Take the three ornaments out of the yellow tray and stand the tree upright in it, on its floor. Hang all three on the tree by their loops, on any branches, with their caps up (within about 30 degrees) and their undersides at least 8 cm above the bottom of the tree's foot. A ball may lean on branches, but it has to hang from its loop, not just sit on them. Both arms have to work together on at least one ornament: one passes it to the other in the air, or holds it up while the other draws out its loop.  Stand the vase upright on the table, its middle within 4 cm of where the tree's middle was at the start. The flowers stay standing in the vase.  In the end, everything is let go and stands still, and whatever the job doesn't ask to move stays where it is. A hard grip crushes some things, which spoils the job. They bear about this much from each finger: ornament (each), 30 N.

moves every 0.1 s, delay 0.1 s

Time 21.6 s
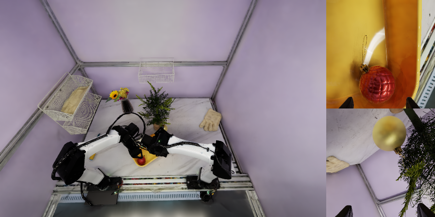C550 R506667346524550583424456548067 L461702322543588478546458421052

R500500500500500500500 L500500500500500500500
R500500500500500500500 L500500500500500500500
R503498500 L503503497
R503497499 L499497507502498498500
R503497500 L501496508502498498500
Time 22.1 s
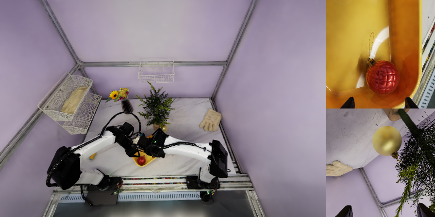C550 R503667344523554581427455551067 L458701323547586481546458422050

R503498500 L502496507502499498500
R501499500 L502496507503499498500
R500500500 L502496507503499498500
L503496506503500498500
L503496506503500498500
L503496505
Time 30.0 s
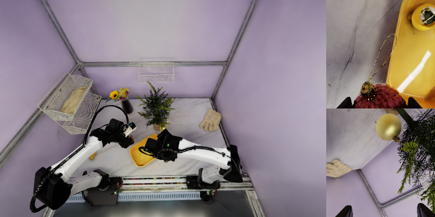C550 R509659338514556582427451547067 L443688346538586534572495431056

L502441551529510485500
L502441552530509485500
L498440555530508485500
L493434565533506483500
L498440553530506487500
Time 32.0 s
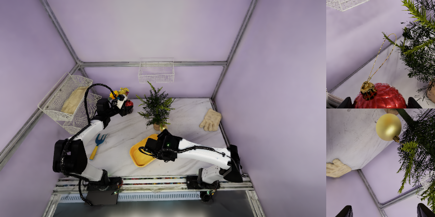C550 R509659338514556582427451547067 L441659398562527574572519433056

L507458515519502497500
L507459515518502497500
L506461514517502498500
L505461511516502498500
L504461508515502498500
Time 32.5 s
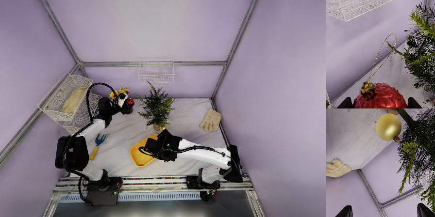C550 R509659338514556582427451547067 L442658402562522575572521434056

L504463506514502498500
L504464506514502499500
L504464506513502499500
L503465506513502499500
L503469504512501499500
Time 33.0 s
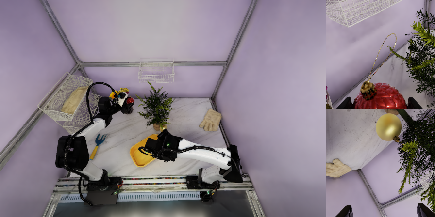C550 R509659338514556582427451547067 L443655402563519575572523434056

L502479502509501499500
L502489500505501499500
L501494499503501500500
L501497499
hold
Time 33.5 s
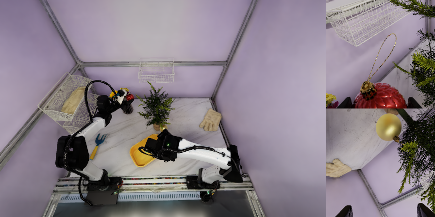C550 R509659338514556582427451547067 L443648403563512576572529436056

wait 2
R492513501495502504500 L503502497499501500500
R483525503491504508500 L506504495
R481527502490504508500 L506504495
R476534502488506510500 L506506494498502500500
R473536501486508513500 L505509494
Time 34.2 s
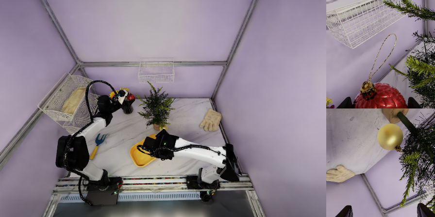C550 R506665339515562577430451552067 L446648403565512575570529435056

R478530501488507512500 L503509495
R476532501487508514500 L504511494497501500500
R474535500486508515500 L505514493496501500500
R477529500488507513500 L503514494496501500500
R474534500486507513500 L505515493496501500500
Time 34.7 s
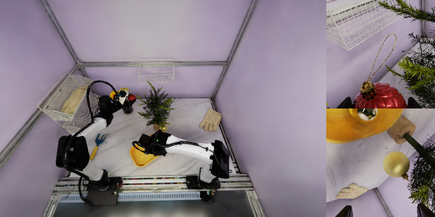C550 R498677341514573567441452565067 L447649402566512574569528433056

R472536500485508514500 L504515493496501500500
R475530499487507512500 L504515493496501500500
R474534500486508513500 L504515493496501501500
R473536500485508515500 L505515493496501501500
R476531500487507513500 L504515493496501501500
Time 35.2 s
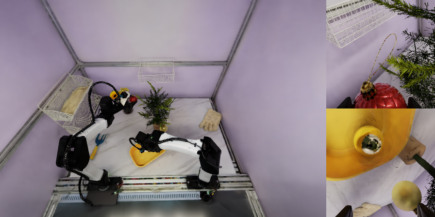C550 R492687342511582556451455575067 L449651401567513573568528432056

R477533500487507513500 L504517493496501501500
R478531499488506512500 L503517493496500500500
R480530500488506512500 L504517493496500500500
R483527499490506510500 L503515494497500500500
R488520498492504507500 L504515494
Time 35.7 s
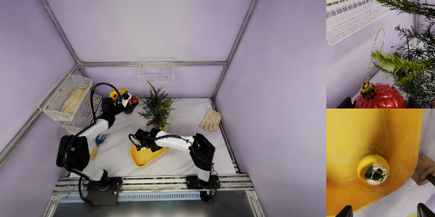C550 R486698344505589544464460584067 L452654399569515571566526430056

R491514495494502505500 L504516494
R495511495495501503500 L505518494497499500500
R496509495496501502500 L503515496497498500500
R497509495496501501500 L501514497498498500500
R498509495496501501500 L501515497498497500500
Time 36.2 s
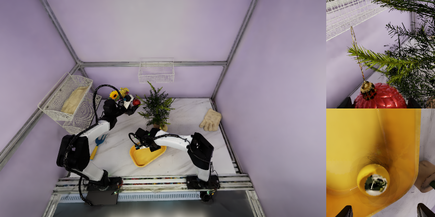C550 R484699344502591542466461586067 L454656398570515570565526429056

R498509496496501501500 L502517497497497501500
R499506497 L502518497497497501500
R500504498 L501516498497498500500
R501502499 L498515498497498500500
R502501499 L497514499497498500500
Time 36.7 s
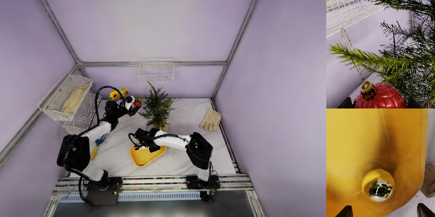C550 R483701343501592539467463587067 L456657397570514570566527429056

R502501500 L497514499497498501500
R502501500 L497514499496498501500
R502501500 L497514499496498501500
L497513499497498501500
L498509500497498500500
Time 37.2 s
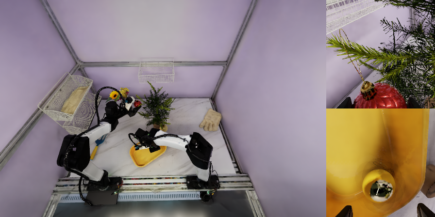C550 R483701343501592539467463587067 L456659397569515571566526430056

L499505500
hold
hold
hold
hold
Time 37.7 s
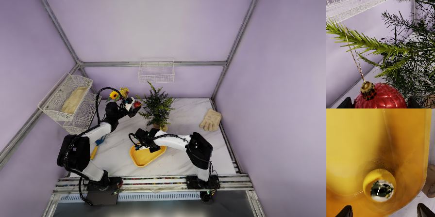C550 R484701343502592539467464587067 L455661397568516571567525430056

R502503502500502499500 L501499501501501502500
R504506504499503498500 L502496501502501504500
R505510506499505497500 L501496502504501507500
R505511507499506497500 L500496503506501510500
R504512508499505497500 L498495504508502512500
R503512508499505497500 L497495505509502514500
R502514509498504496500 L497495505509502514500
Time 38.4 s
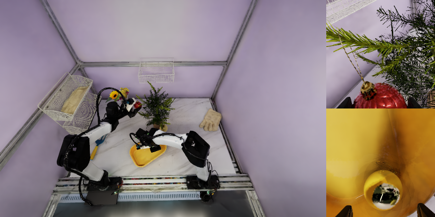C550 R486707345508593536471468590067 L456661397568520571563534430056

R501514509498503496500 L496496505509502514500
R499507507 L496496504507501511500
R498505506500502499500 L496496505507501510500
R497504506500502499500 L495495505507501510500
R497506507 L495495505506501510500
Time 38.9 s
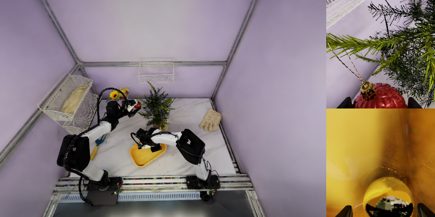C550 R488713347514593533472472592067 L455662397567523571557547432056

R497503507 L496495504505500508500
R497502506500501499500 L496495504504500507500
R497501506 L496495504504500506500
R497503506500501499500 L495495504505500507500
R499504505 L495495504505500507500
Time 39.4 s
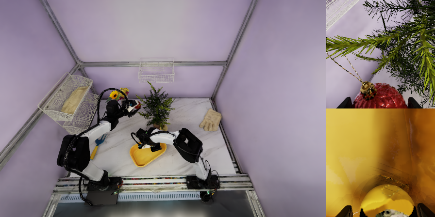C550 R489717348517593531473474593067 L455662398565524572553553434056

R498504506500501499500 L495495504504500507500
R496501505 L496495504503500505500
R496499504 L497495503502500504500
R495496504501500500495 L497495503
R495495504501500501495 L497495503
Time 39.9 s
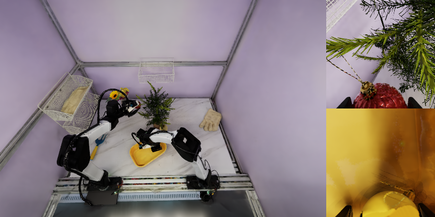C550 R489719348519593530473475593065 L454662398565525572550558435056

R495495503501500501494 L497495503
R496496503501500500494 L499496502
R497497502501500500494 L499496501
R499498501500500500494 L499497501
R502500499500500499494 L499497501
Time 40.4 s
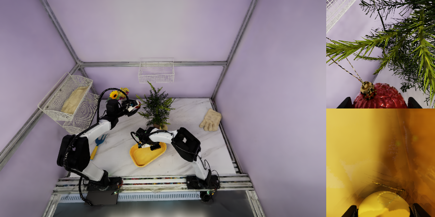C550 R488718349517593531474474593056 L454662398564527572548559435056

R502500499500500499494 L499497501
R501500499500500499495 L499497501
R501500500500500499495 L499498501
R501500500500500500507 L499498501
hold
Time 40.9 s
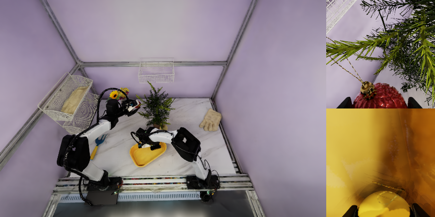C550 R488718349518593531474474593055 L454662398564527572548559435056

hold
hold
hold
hold
hold
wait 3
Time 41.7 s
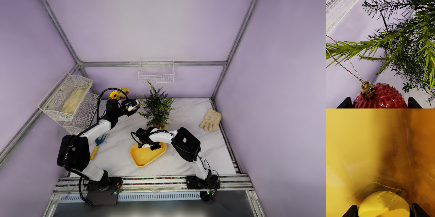C550 R488718349518593531474474593055 L454661399564526572549559436056

hold
R499489498502499502500 L501500499500501499514
R498479497503499505500 L501500499500501499510
R497466495505498508500 L500500499500500499509
R495455494507497512500 L499501498
R495454489507495518500 L493496492
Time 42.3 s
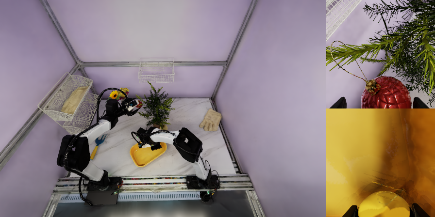C550 R489712348514593533474471592055 L454660399565525572549560436069

R496461485505493521500 L487491485
R497471482503491524500 L481484474498500501500
R493475483502489526500 L479479464498502502500
R491478486501489526500 L488488454496506506500
R488478489501490526500 L497502448493510510500
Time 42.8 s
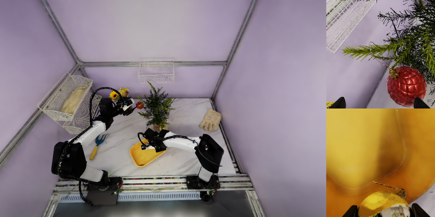C550 R493703341494593537475463589055 L448652394564522574550561438069

R487479493501491523500 L503517450490511512500
R488480492500491523500 L505525448488512515495
R489479491500491524500 L505526446488512516495
R490480492500492522500 L505522451489511515500
R490478492499492523500 L506518449490512515494
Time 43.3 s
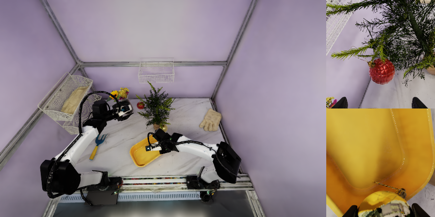C550 R496699337470589534479459589055 L447652376567537564533563429065

R489477492498491524500 L508515447490514516495
R490480492497492522500 L508512451491513514494
R488479491496492523500 L507511448491513514494
R485478491495492525500 L506513445490514515494
R486480492496492523500 L505513449490512513494
